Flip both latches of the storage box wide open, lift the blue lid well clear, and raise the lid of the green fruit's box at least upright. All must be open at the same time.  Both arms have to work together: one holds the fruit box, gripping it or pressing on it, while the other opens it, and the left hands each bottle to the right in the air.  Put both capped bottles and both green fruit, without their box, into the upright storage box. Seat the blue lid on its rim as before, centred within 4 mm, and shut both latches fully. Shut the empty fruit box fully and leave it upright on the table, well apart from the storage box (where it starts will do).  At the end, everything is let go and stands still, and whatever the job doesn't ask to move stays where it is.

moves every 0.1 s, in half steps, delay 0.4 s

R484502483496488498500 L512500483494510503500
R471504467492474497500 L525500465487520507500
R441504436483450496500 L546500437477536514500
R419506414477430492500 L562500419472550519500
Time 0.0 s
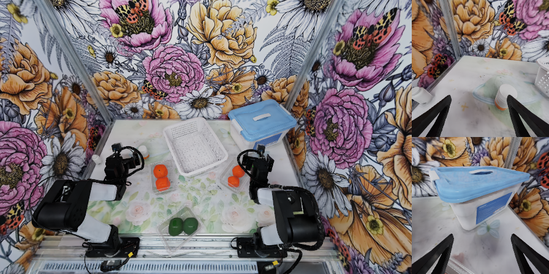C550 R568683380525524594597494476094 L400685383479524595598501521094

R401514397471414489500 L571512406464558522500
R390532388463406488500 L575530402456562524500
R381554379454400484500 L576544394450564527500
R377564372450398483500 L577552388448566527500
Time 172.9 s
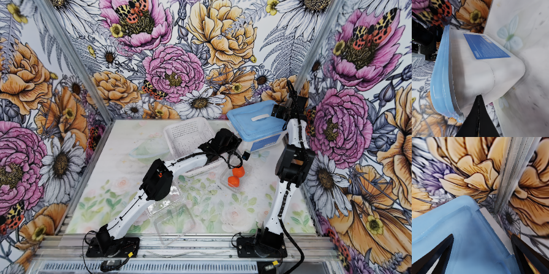C550 R610666442511552584598509481094 L549680401571536561472593477000

R478524482487498507500 L500494500
R478524482487498507500 L500496500
R480524482487498507500 L500496500
R484524483487498507500 L500496500
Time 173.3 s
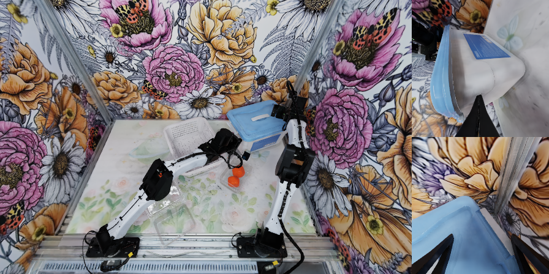C550 R610666443511552585598509481094 L549680401571536561472593477000

R491524487488500505500 L500496500
R495524488490500505500 L500496500
R497522490492500503500
R499522492492500503500 L500496500
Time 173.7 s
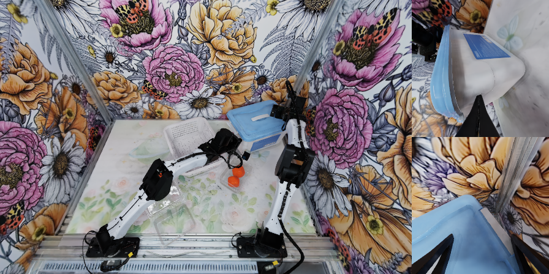C550 R608666442510553584598510482094 L549680401571536561472593477000

R501520494494500503500
R502520496494500503500
R502520496494500503500
R502520496494500503500
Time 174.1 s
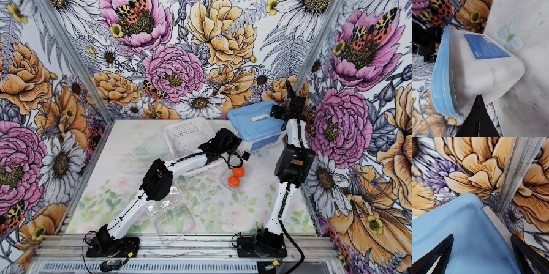C550 R607666441509554584598511482094 L549680401571536561472593477000

R502520496494500503500
R502518496494500503500
R502518496494500503500
R502518496
R502518496
R502516496
R502516496
R502516496
R502516498
R502518498
R502518498
R502516498
R502516498
R502508500
R502500500
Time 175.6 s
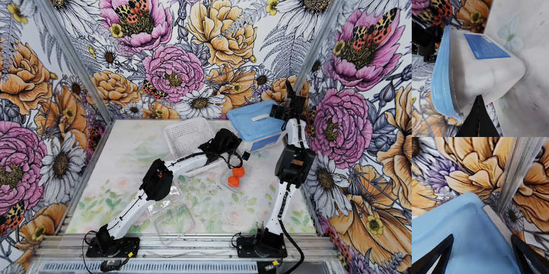C550 R607666441509554584598511483094 L549680401571535561473594478000

R502490502
R504482504
R503470506 L492498497
R501456506504502496500 L483496492
R496448502508502495500 L467494487
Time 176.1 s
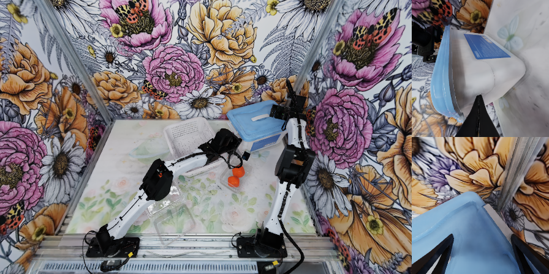C550 R607665440508556582598512483094 L549680401571535561473594478000

R494440501509500493500 L452482487
R471422473513496487500 L450478487
R445408437509490485500 L453476495
R422404407506484483500 L462450506502494502500
